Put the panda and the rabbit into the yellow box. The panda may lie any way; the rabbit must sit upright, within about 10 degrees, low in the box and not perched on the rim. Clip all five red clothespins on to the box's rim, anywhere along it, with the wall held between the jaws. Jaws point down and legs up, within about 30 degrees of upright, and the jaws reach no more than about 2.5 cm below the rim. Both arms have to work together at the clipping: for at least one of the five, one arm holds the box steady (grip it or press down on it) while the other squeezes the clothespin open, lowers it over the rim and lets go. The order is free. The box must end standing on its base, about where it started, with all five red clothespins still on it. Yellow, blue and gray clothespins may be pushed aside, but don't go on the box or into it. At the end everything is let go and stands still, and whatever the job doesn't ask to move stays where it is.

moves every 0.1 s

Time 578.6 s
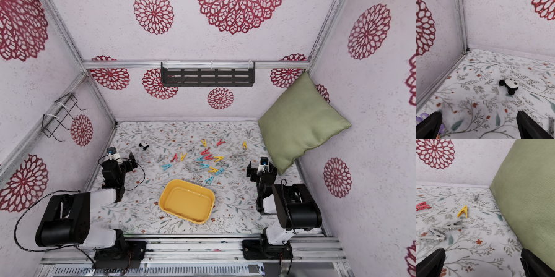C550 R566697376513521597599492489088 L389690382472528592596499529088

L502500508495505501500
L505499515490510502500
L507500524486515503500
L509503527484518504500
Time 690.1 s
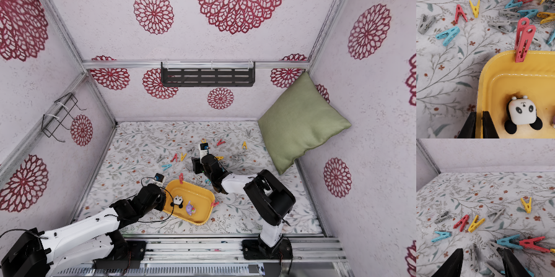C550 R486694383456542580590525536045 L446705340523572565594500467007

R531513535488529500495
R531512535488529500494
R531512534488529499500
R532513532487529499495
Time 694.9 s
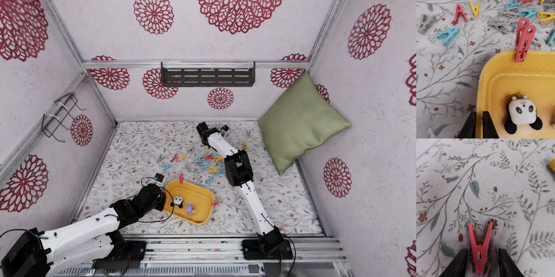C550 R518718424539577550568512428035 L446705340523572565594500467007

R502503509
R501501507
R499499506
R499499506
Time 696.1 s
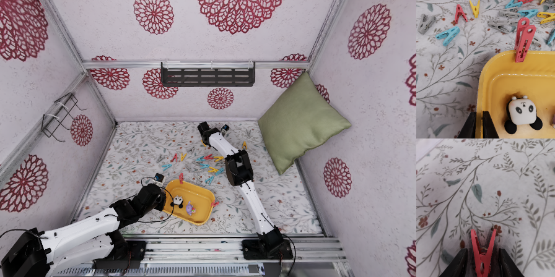C550 R518719427538576552569514429035 L446705340523572565594500467007

hold
hold
hold
R500499499500500500479
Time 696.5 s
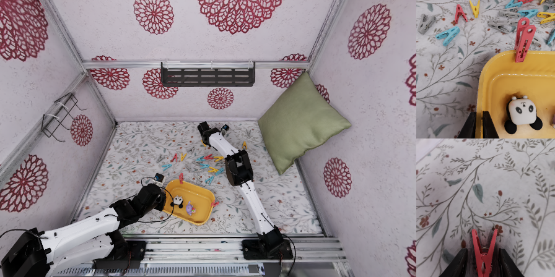C550 R518719427538577552569514429035 L446705340523572565594500467007

R500500499500500500479
R500500499500500500489
R500500499500500500494
R500499499500500500494
R500499499500500500495
R500500499500500499505
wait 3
R500490499
R501481499
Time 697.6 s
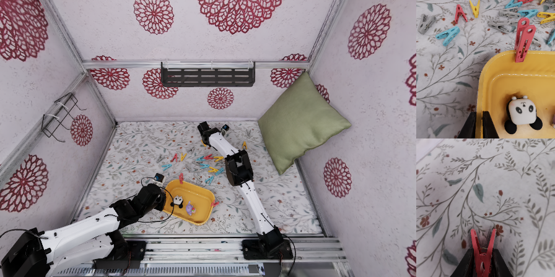C550 R518719427538577552569514429020 L446705340523572565594500467007

R505462490499494499500
R509444482500488498500
R512444474500482498500
R511439479505478501500
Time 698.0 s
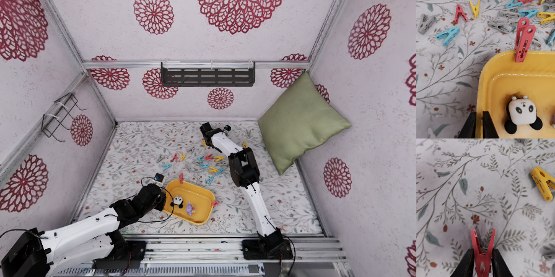C550 R522715418538579548575504434020 L446705340523572565594500467007

R509454484508476502500
R508474484507475501500
R507488483505474501500
R505490484505473501500
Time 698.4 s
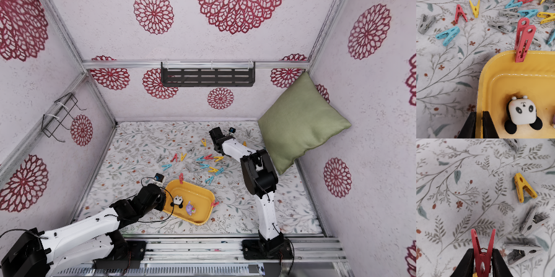C550 R529710405526580554589502455020 L446705340523572565594500467007

R504485485507472502500
R503479487508472502500
R502478486509472502500
R502480486508472502500
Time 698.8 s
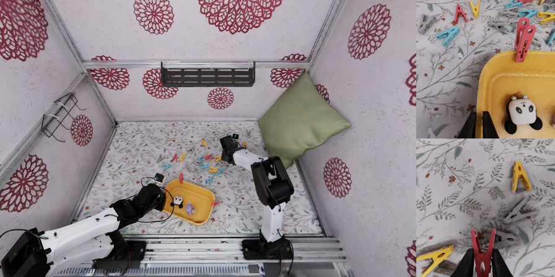C550 R534711395512581558598501478020 L446705340523572565594500467007

R503484483507471501500
R503485482506471501500
R503489481506471501500
R501491482506472501500
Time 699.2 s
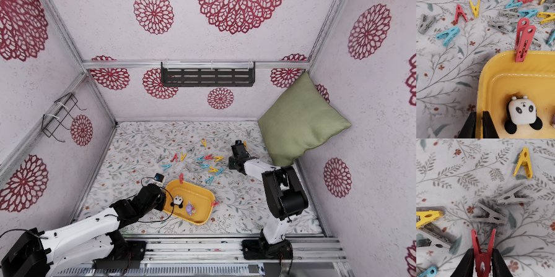C550 R539713385499582558600500502020 L446705340523572565594500467007

R497490490507478501500
R494493496507482502500
R493495500507485502500
R495498500507488503500
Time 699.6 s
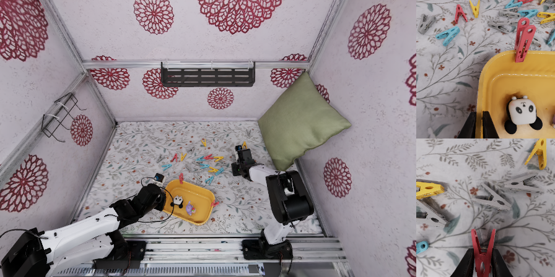C550 R541716380491582557598499518020 L446705340523572565594500467007

R496497501506490503500
R496494504507492503500
R495491506506493503500
R495494505505495503500
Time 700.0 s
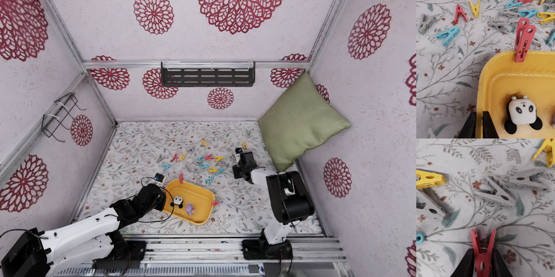C550 R541718379487581558597499523019 L446705340523572565594500467007

R495497504504496502500
R495498504504497503500
R496500504503498503500
R496502504502498503500
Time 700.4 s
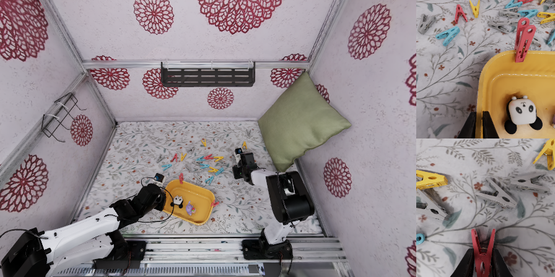C550 R541718380486579560597499525019 L446705340523572565594500467007

R496502503502498502500
R497502503
R497501501
R497501501
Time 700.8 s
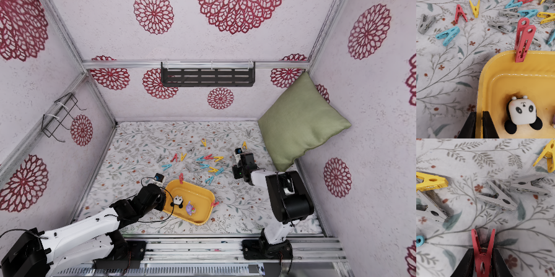C550 R541718380486578561597498525019 L446705340523572565594500467007

R497502501
R497501501
R497501500
R498501500
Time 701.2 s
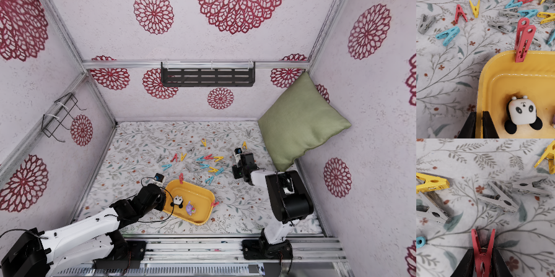C550 R540718380485578561597499526019 L446705340523572565594500467007

hold
hold
hold
hold
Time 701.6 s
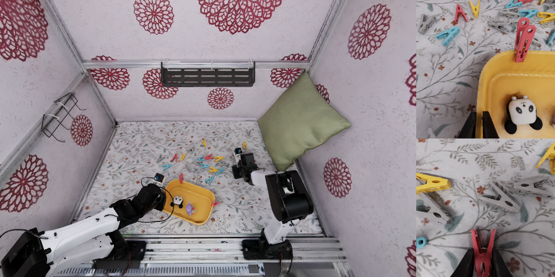C550 R540719381484578561597500526019 L446705340523572565594500467007

R500501499499500500525
R500501499499500500525
R500500499499500500515
R501498501
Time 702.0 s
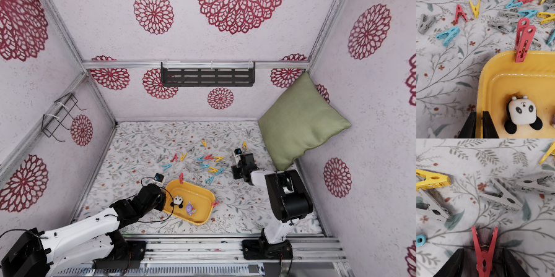C550 R540720380483579560596500527043 L446705340523572565594500467007

R501497501
R500497502
R500497505493500498500
R499497507486500496500
R498498509479501494500
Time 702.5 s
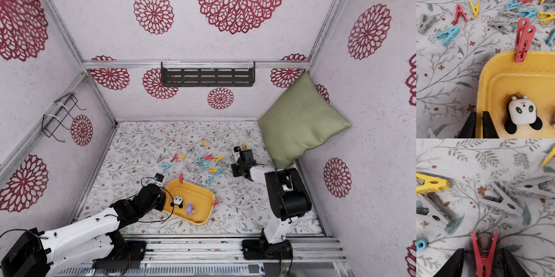C550 R539718383484582554596501527043 L446705340523572565594500467007

R499502505475501493500
R501508496471500491500
R502511490469500491500
R503511486469500490500
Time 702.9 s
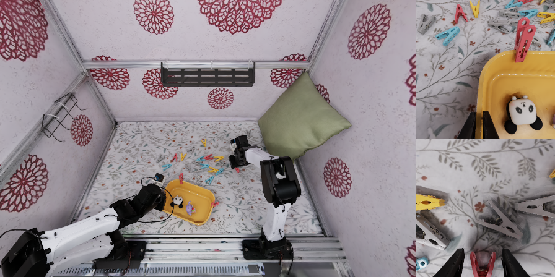C550 R538717388488592537596502526043 L446705340523572565594500467007

R503509485469500490500
R503509485470500490500
R502509485471500490500
R502508483475499492500
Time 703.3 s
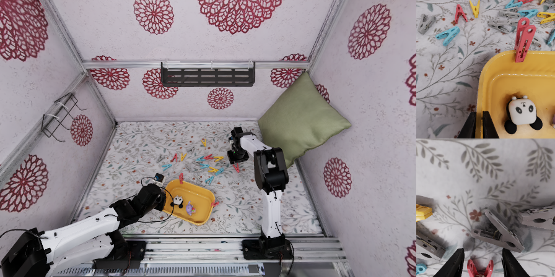C550 R538719390494599513597502525043 L446705340523572565594500467007

R502506481482499493500
R502503480488499495500
R502501483492499496500
R500501490495499497500
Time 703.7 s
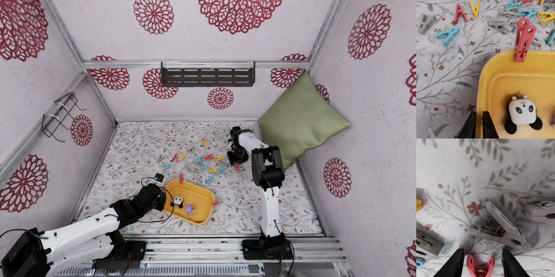C550 R539720387498600501597502525043 L446705340523572565594500467007

R500501493497499497500
R499501495497499497500
R499500497
hold
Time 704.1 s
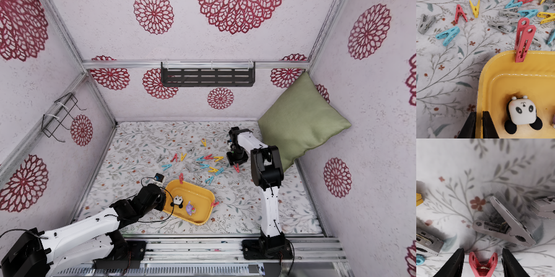C550 R538720386500600498596501526043 L446705340523572565594500467007

hold
hold
hold
hold
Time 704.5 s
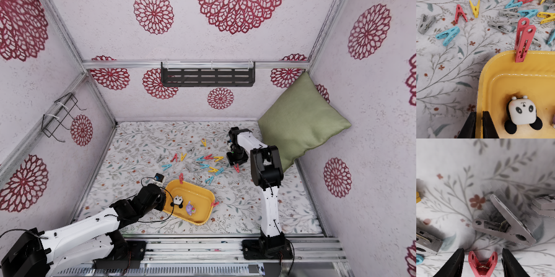C550 R539720386500600497596500526043 L446705340523572565594500467007

hold
R500500501501501501467
R500500501501501501467
R500500500501500501482
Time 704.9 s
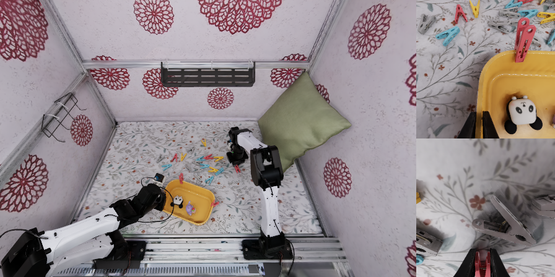C550 R539720386500600497596500526015 L446705340523572565594500467007

hold
hold
hold
R500500499500500500506
hold
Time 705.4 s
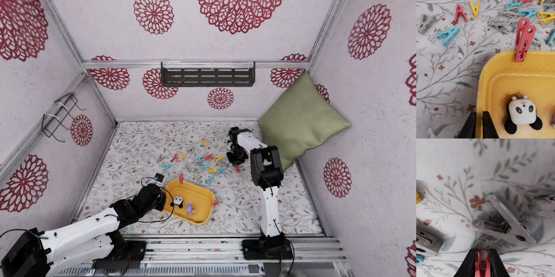C550 R538720386500600498596500526015 L446705340523572565594500467007

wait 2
R500492499
R500483499
R491462495504497504500
R483441492508495507500
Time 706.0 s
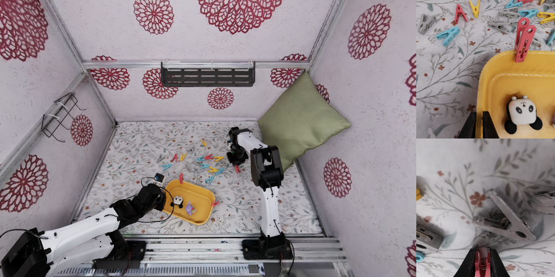C550 R539720385501600497596500526015 L446705340523572565594500467007

R472437489514491512500
R463444485517488515500
R458463482517486517500
R456475487518485517500
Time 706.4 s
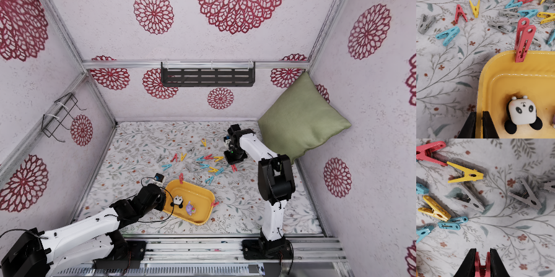C550 R531704379489599510594507535015 L446705340523572565594500467007

R455478492520485518500
R454474496522485519500
R452469498524485521500
R451467499525485521500
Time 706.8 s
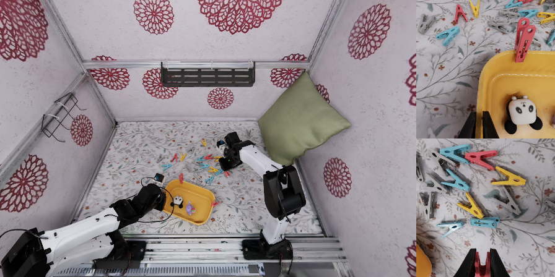C550 R518702371470593523585515550015 L446705340523572565594500467007

R451467498525485521500
R451467498525485521500
R451466498525485522500
R451465498525485522500
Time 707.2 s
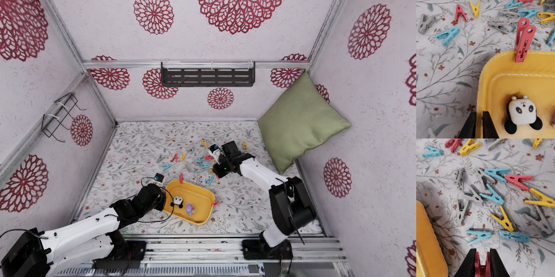C550 R507699366452582533575519564015 L446705340523572565594500467007

R450463497525485522500
R450462496526485523500
R450461496526486523500
R450460495526486524500
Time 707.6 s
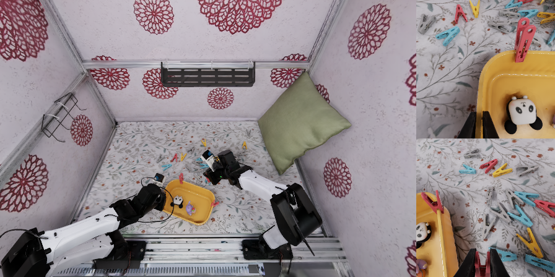C550 R495697361435566537562517577015 L446705340523572565594500467007

R450459495526486524500
R451458494526486525500
R453460494525487524500
R458464495522489523500
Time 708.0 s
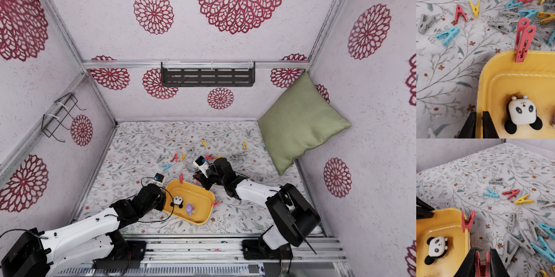C550 R483693356420546538548511587015 L446705340523572565594500467007

R464470497519490520500
R471475498516492517500
R475478499514494515500
R479481498512495513500
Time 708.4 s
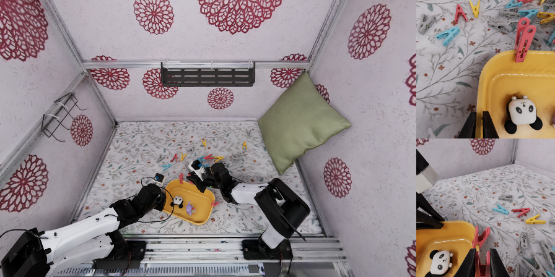C550 R476692355413534537541506591015 L446705340523572565594500467007

R482484498510495511500
R484484499509496510500
R485486499508496509500
R488489499507497508500
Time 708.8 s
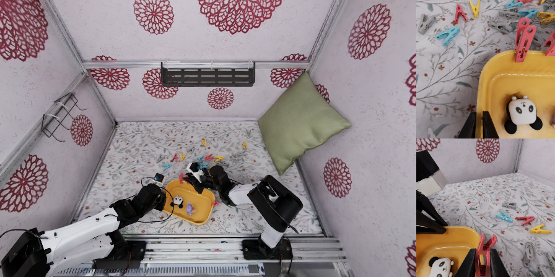C550 R473692354411527536538503592015 L446705340523572565594500467007

R491492500505497507500
R493492501504498506500
R493490501504498505500
R494488501503499505500
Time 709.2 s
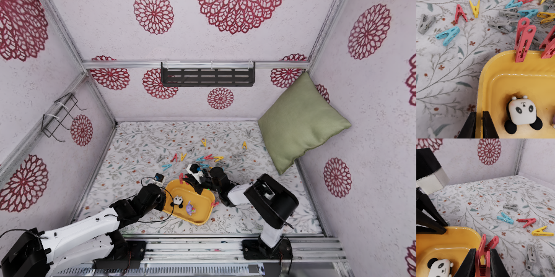C550 R472693353410524535537502593015 L446705340523572565594500467007

R494489501503499504500
R494490501503499504500
R494490501503499504500
R495491501502499503500
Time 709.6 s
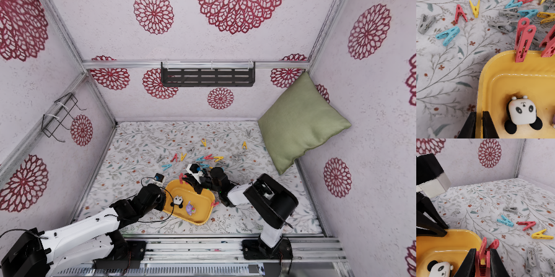C550 R471692353409522535537501593015 L446705340523572565594500467007

R496493501
R497494501
R497495501
R498495502
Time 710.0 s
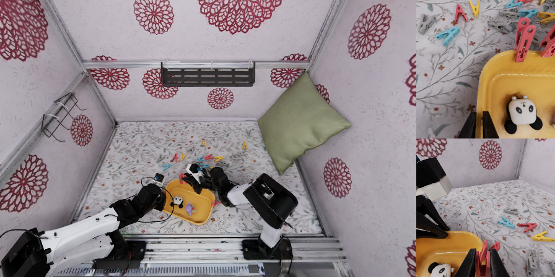C550 R471691353409521535536501593015 L446705340523572565594500467007

R498496502
R499498501
hold
hold
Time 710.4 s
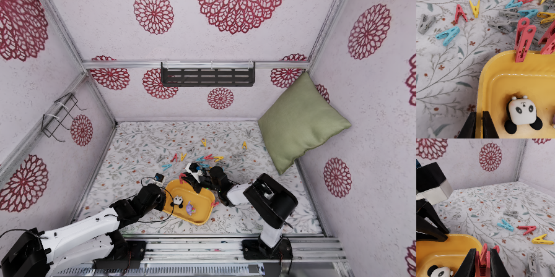C550 R470690354408520535536501593015 L446705340523572565594500467007

hold
R500502500
R500504500
R500506500
R500508500
R501509500
R501509499
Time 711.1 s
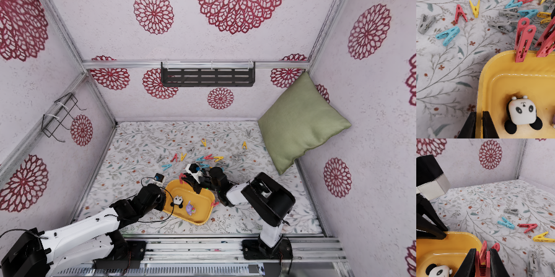C550 R470692354409521535536501593015 L446705340523572565594500467007

R501510499
R502510498
R502508498
R503508498
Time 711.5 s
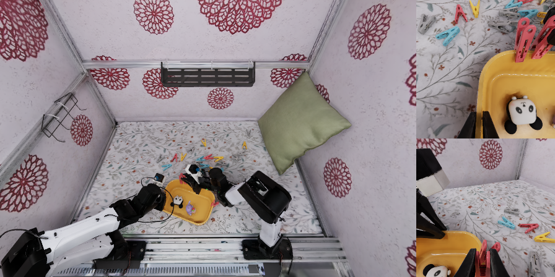C550 R469693354408520535535501594015 L446705340523572565594500467007

R503509497
R504509497
R504508498
R505507498
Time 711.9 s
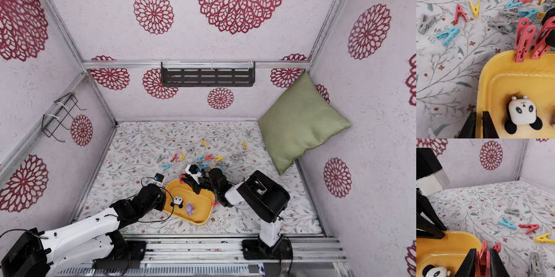C550 R469694354408519534535501594015 L446705340523572565594500467007

R504507498
R505508498
R504507498
R503505499
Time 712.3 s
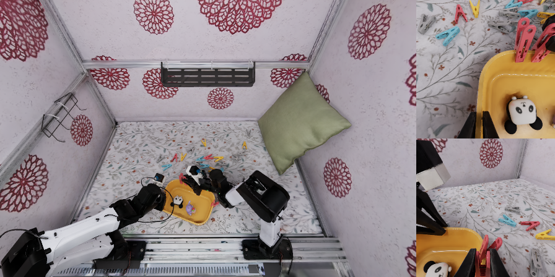C550 R470695353408520534535501594015 L446705340523572565594500467007

hold
hold
hold
R500500500500500500540
